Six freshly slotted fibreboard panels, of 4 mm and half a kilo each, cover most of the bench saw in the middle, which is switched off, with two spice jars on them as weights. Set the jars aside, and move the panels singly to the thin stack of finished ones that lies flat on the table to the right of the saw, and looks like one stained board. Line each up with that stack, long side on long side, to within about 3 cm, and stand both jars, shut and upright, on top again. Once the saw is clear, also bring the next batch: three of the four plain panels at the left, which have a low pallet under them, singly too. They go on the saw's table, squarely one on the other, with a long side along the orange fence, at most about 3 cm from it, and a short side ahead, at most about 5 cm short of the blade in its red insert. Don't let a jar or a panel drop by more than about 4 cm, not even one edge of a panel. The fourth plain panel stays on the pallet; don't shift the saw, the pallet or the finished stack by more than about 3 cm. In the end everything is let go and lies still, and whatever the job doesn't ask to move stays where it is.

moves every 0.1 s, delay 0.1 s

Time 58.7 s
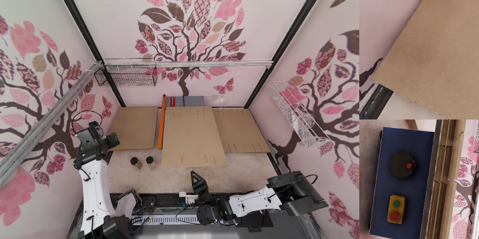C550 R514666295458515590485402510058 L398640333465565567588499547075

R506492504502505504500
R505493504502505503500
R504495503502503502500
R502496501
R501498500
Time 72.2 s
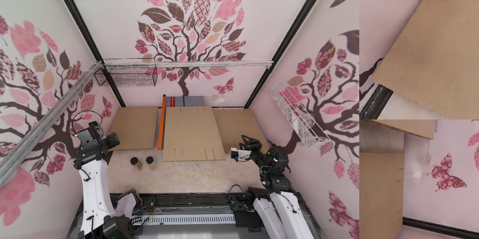C550 R581646335477528593494404527058 L398640333465565567588499547075

R454484492510502505500
R460481490511506506500
R464478488512509508500
R462480483510511509500
R461482480508513510500
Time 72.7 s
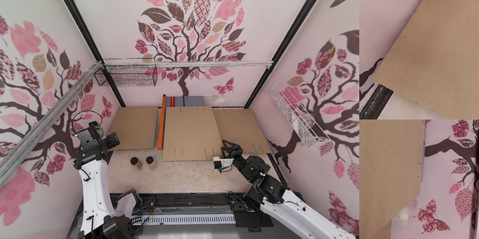C550 R553644326459519589491402517058 L398640333465565567588499547075

R455484471507513511500
R451483465507513512500
R446482462506511515500
R445478464505510519500
R460498481503511520500
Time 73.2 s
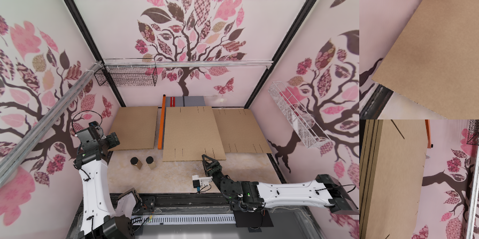C550 R522650306454516587484402510058 L398640333465565567588499547075

R476520496501512519500
R492536507500511510500
R501543509501509502500
R505522508501507503500
R504504507501507506500
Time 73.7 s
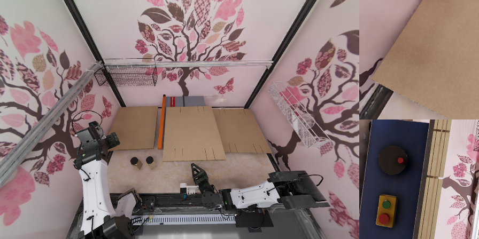C550 R515665304458515590483402509058 L398640333465565567588499547075

R503491505501506508500
R503491505501506507500
R503493505501505506500
R503494505500505505500
R503496504500504503500
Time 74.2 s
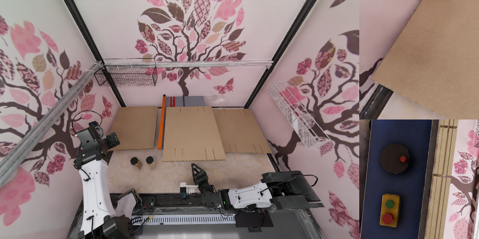C550 R515665305460513591488401509058 L398640333465565567588499547075

R502498502500503502500
hold
hold
R498499500
R498500499
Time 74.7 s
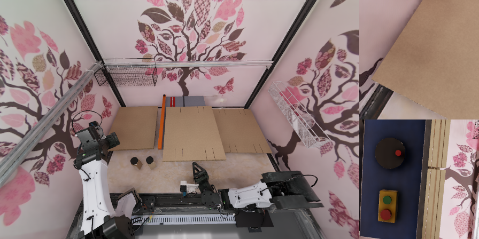C550 R516664306463512592491401509058 L398640333465565567588499547075

hold
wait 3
R494499510500496500500
R489496520501493501500
R490496532501494502500
R492495535501495503500
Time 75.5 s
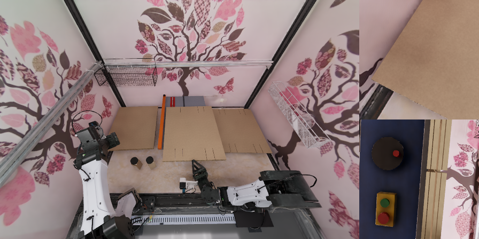C550 R516664311463512592491401509058 L398640333465565567588499547075

R494502526502496504500
R495507516502497505500
R497518506501498503500
R501524502501499502500
R506521494500500499500
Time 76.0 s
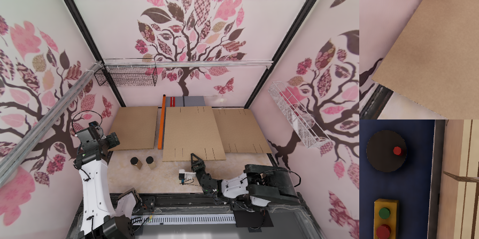C550 R515668320464510593495401509058 L398640333465565567588499547075

R509523487499501493500
R511523480498501489500
R512524476498500488500
R511524474498499487500
R511524473498498486500
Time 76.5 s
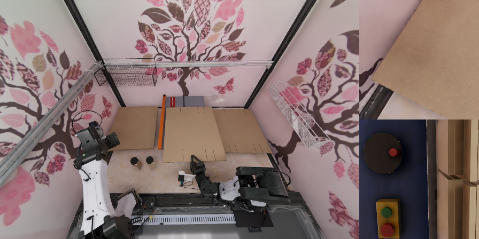C550 R515669317467507594502400508059 L398640333465565567588499547075

R511525473498497484500
R510527473499496482500
R507511480499495485500
R504495487499495488500
R504495492499495489500
